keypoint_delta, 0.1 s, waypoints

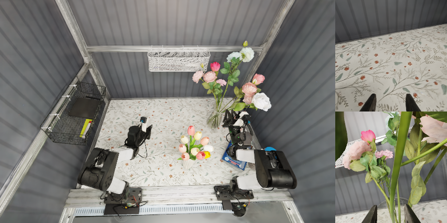R 367 626 508, -6 -30 95, 96 25 14, 33. L -129 768 504, 33 32 89, 94 1 -35, 36. Camera 891, 0 78 63, 100 0 0

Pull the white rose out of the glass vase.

R499494515504507504496505502 L551449509570456442601459474
